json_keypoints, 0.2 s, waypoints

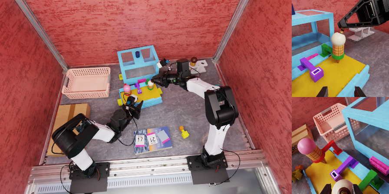R 445 -64 171, 29 90 -32, 85 -40 -34, 23. L 323 30 133, 82 -56 -11, -57 -82 0, 29. Camera -119 4 887, 53 -1 -85, -6 -100 -2
{"right": {"points": [409.8, -172.0, 209.6, 426.3, -55.3, 178.2, 463.0, -72.3, 163.6]}, "left": {"points": [225.2, 97.9, 146.3, 309.3, 9.9, 132.5, 337.3, 50.4, 132.6]}}

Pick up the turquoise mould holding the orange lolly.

{"right": {"points": [411.4, -176.7, 218.9, 427.8, -59.5, 189.4, 465.5, -76.7, 174.6]}, "left": {"points": [225.1, 97.6, 146.3, 309.1, 9.4, 132.5, 337.5, 50.5, 132.6]}}
